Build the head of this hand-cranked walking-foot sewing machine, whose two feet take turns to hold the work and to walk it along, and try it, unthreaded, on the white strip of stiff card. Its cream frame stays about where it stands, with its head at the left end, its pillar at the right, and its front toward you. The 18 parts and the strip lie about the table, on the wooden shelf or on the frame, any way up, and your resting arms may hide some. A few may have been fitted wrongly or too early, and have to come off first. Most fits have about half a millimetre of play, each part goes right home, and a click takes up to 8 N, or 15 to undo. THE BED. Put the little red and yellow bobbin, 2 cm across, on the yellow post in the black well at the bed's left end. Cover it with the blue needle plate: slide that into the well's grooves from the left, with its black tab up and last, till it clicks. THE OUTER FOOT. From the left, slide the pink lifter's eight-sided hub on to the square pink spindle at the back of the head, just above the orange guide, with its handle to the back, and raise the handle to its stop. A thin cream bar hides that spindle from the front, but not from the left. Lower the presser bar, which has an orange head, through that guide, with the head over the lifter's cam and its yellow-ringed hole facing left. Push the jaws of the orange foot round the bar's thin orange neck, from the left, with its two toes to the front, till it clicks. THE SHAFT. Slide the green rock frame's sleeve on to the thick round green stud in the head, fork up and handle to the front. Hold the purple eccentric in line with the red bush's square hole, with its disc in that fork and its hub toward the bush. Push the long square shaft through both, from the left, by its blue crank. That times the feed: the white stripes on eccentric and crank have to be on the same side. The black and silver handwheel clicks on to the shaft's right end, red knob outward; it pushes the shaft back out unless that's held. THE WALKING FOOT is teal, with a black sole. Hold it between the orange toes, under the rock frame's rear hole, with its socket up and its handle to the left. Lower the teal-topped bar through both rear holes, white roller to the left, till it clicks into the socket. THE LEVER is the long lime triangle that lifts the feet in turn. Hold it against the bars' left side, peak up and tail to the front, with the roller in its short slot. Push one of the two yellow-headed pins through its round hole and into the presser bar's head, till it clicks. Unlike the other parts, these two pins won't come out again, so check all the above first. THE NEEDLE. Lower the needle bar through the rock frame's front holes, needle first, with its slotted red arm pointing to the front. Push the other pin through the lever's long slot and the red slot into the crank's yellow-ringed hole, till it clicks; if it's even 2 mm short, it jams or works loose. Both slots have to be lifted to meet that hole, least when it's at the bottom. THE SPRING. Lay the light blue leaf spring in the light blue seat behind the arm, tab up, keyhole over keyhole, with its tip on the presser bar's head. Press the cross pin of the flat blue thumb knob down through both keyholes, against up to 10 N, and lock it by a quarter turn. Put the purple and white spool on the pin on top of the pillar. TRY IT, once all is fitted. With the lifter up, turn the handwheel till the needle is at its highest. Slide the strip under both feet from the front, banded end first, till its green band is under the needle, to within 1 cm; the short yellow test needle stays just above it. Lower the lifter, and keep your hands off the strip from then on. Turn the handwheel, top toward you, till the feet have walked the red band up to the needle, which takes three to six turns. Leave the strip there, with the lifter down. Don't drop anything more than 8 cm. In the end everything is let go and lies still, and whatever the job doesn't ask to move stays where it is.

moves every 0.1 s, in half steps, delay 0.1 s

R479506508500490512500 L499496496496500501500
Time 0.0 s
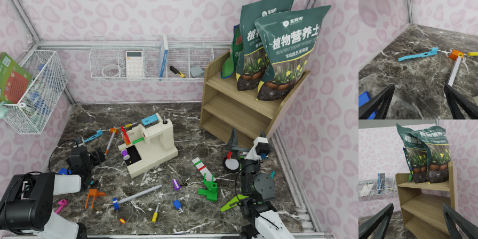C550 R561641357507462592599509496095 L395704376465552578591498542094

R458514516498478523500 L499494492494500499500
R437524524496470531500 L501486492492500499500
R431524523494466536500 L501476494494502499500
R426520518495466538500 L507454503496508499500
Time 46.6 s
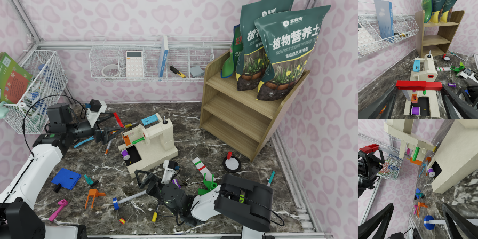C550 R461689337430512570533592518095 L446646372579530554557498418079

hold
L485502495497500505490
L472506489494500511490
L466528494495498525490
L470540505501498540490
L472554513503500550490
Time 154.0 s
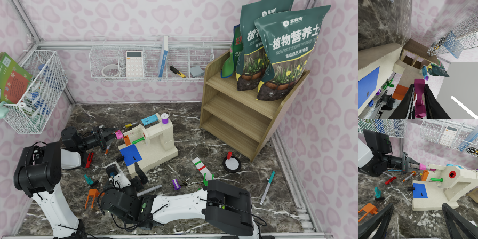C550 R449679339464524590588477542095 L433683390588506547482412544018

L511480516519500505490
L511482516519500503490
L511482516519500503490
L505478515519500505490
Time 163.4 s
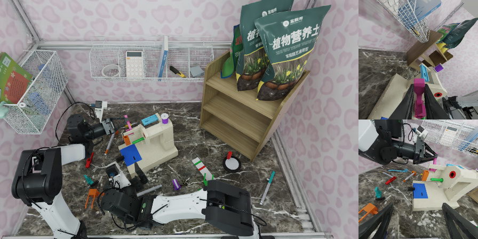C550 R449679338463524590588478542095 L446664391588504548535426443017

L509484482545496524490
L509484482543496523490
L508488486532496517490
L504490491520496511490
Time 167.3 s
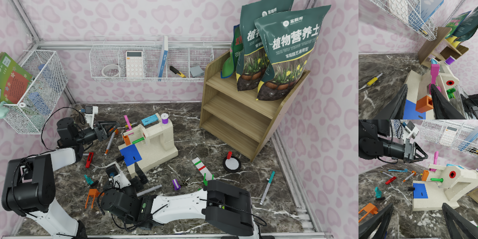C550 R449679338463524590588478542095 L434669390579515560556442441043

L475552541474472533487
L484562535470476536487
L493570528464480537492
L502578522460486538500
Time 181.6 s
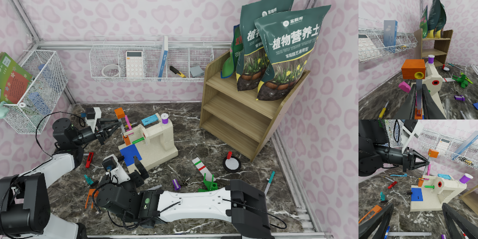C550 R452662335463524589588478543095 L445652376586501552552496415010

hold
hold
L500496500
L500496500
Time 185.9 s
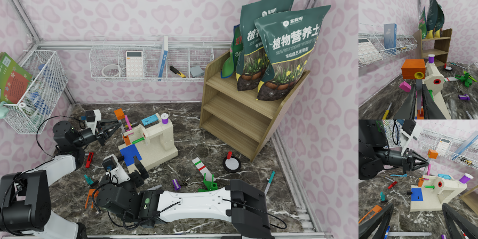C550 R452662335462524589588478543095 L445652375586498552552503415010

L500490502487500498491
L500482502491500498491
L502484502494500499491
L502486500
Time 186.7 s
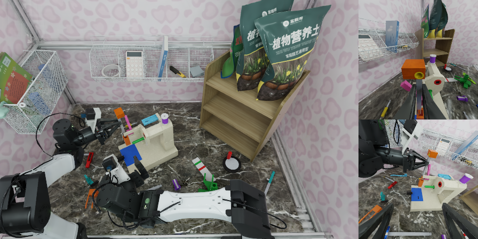C550 R452662335462524589588478543095 L444652376585500553553498416010

L502486498
L502482498
L502478498508502501491
L502478498510502500491
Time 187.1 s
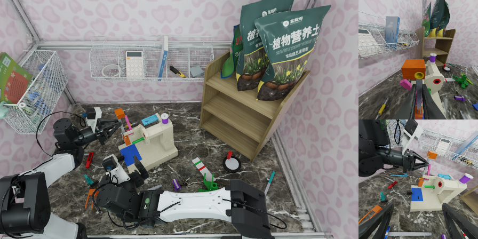C550 R452662335462524589588478543095 L444653377585502553553493416010

L502478498510502500491
L501478496510502500491
L502478498510502500491
L502480498510502500491
L502484498508502501491
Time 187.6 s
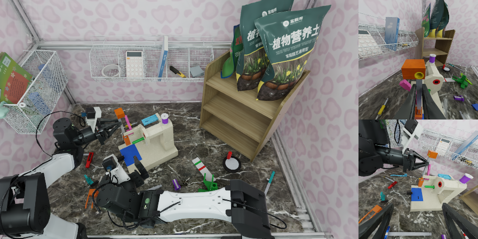C550 R452662335462524589588478543095 L444652376585502553553493415010

L498490500509500502491
L498494502506498501491
L498496502
hold
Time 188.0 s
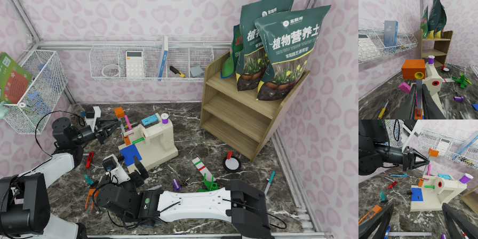C550 R452662335462524589588478543095 L445651376586500552552496414010

L499502504
L499504504
L498504502
L498504502
L498504502
L498504502
L498510500
L498514498
L498514498
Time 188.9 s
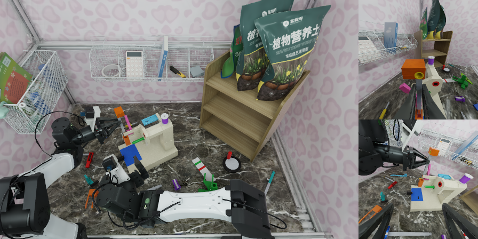C550 R452662335462524589588478543095 L445650376586500552552497414010

L498516498
L498518498
L498518498
L498520498494498501491
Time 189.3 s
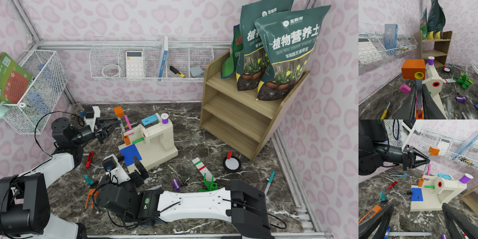C550 R452662335462524589588478543095 L445650376586499552552499414010

L498520498494498501491
L498518498
L498512500
L498508500
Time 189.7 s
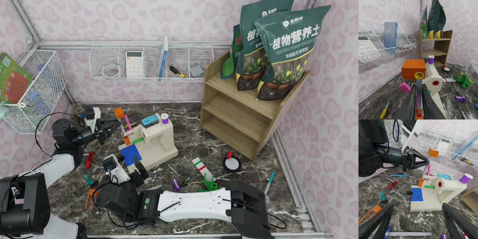C550 R452662335462524589588478543095 L445651375585500552552498415010

L498504500
hold
hold
hold
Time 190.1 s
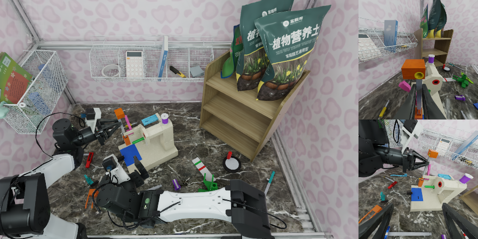C550 R452662335462524589588478543095 L445652375585501552552497415010

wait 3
L500500498
L500504498
L500506498
L500508500
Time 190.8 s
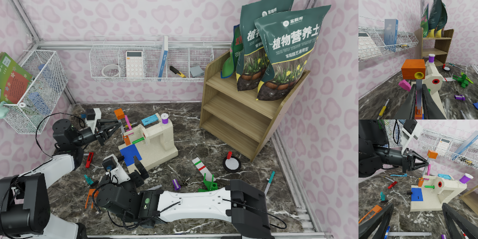C550 R452662335462524589588478543095 L444653375585501553553496415010

L502508498
L502512498
L502516498
L502522498
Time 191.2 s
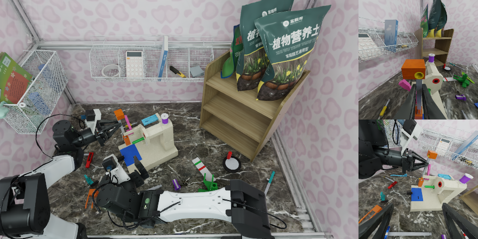C550 R452662335462524589588478543095 L444653375585500553553498415010

L502520500
L502520502
L500520502494502499491
L500520502494502499491
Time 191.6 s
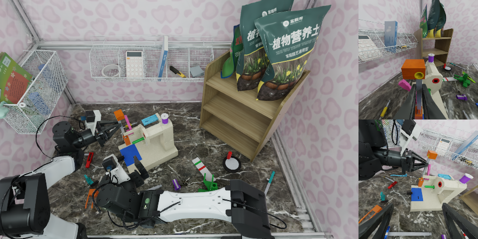C550 R452662335462524589588478543095 L444653374585499553553500415010

L500520502494502499491
L501520504494502499491
L501520504494500499491
L501518504494500499491
L500514502494500499491
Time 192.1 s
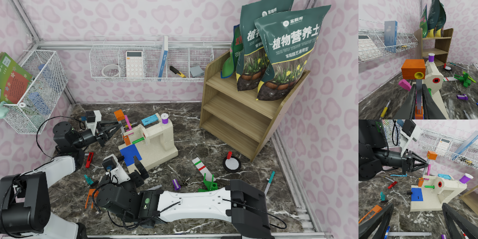C550 R452662335462524589588478543095 L444654375585499553553500415010

L500508500
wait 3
L502506502
L503510504
L503510504
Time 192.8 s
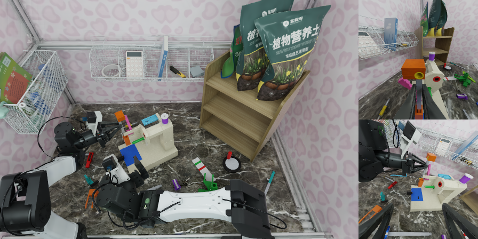C550 R452662335462524589588478543095 L444656375585500553553498415010

L503514504
L502512502
L502510502
L504510499
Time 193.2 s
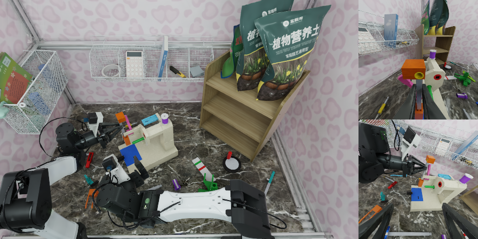C550 R452662335462524589588478543095 L444658376585501553553496416010

L504510499506502501491
L504508499506502501491
L504510499506502501491
L504508497506502501491
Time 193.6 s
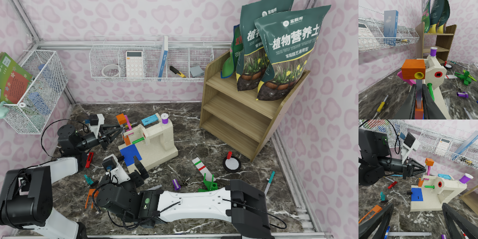C550 R452662335462524589588478543095 L444661376584502554554495416010

L504508497506502501491
L504508499
L502512500
L502510500
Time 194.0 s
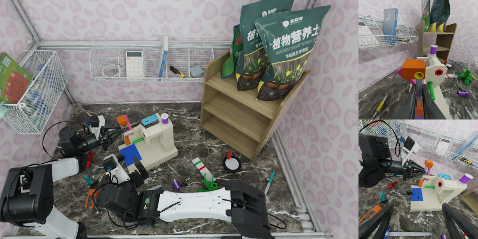C550 R452662335462524589588478543095 L444663376584502554554496416010

L502510500
L502508500
L502508500
L502510500
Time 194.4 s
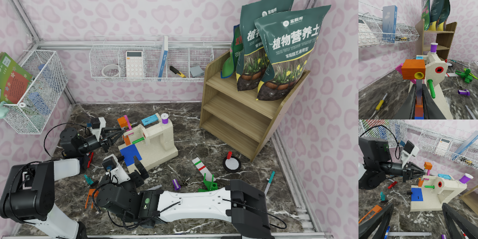C550 R452662335462524589588478543095 L444666376585502553553496416010

L502516500
L502518500
L500500500500500500491
hold
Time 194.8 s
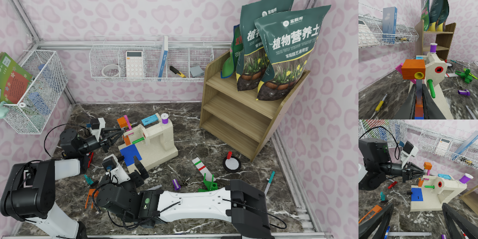C550 R452662335462524589588478543095 L444666376585500553553496415010

hold
hold
R492504524487494498460
R484508548473486497460
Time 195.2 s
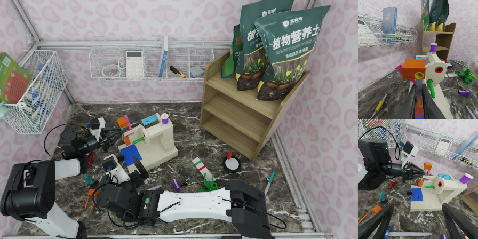C550 R452662335462525589587478543085 L444666376585500553553496415010

R485506572465484496471
R491510583460486495491
R493520560464486494500
R489522553466484492500
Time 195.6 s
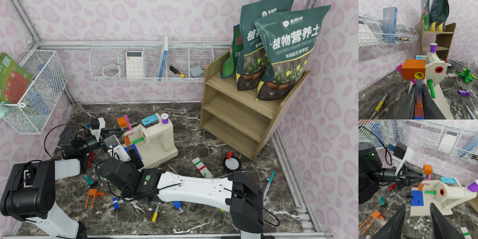C550 R450659349459535584586485548047 L444666376585500553553496415010

R490520555468486494500
R487510553471486495500
R494502554478488500500
R497500547482488501500
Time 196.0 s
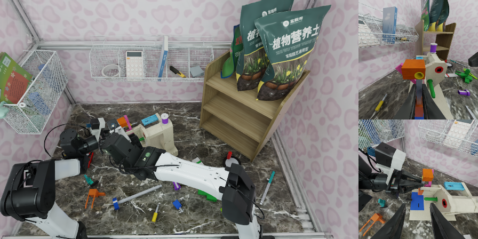C550 R448659360456546577584492553047 L444666376585500553553496415010

R493498538486488501500
R491498528490490500500
R496498521494492499500
R501502516496494499500
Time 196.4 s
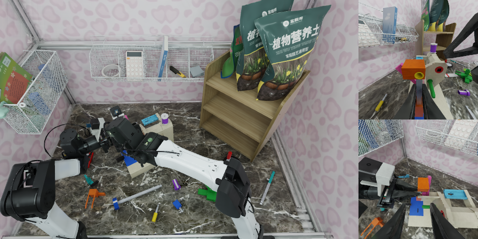C550 R448658367453549573583497556047 L444666376585500553553496415010

R503500518
R503498518
R501498518
R503498516500498500500
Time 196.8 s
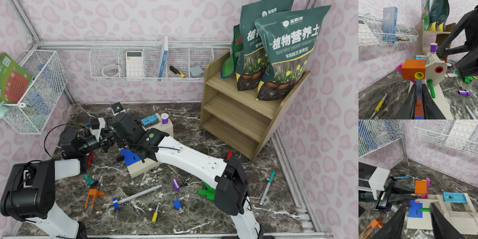C550 R448657370452549572583498556047 L444666376585500553553496415010

R503498516
R503498514
R500498510
R499498506
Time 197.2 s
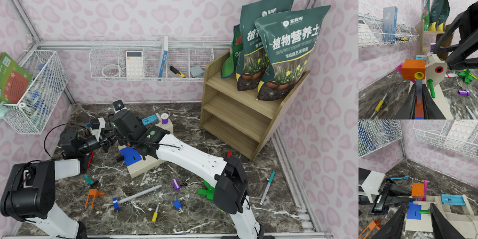C550 R449657373452549573583498556047 L444666376585501553553496415010

hold
hold
R494508513502502498500
R490514524501508496500
R492516524501508496500
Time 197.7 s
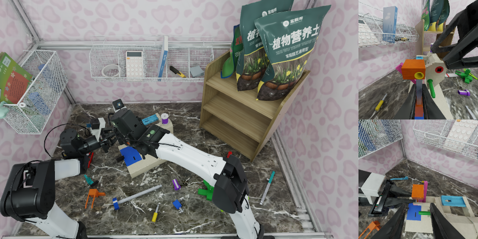C550 R448657374451549573583498556047 L444666376585501553553496415010

R494518523501508496500
R500516520501506496500
R498508523502506498500
R500506520502506500500
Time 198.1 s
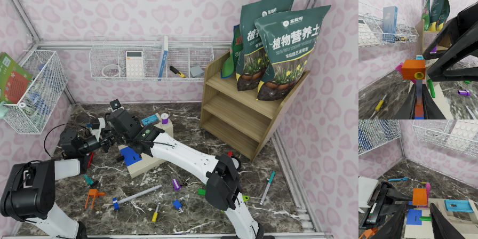C550 R445660376453549573583497555047 L444666376585501553553496415010

R499506518
R499508518
R497506519
R499506518
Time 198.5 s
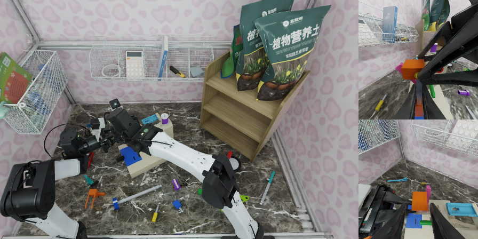C550 R444661379454549574584497555047 L444666376585501553553496415010

R501502514
R502500510
R503498506
R505498505
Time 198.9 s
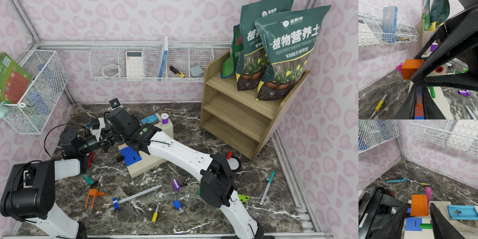C550 R443662380454549574584497554047 L444666376585501553553496415010

R505498505
R505498505
R505498505
R503498506
R503498504
hold
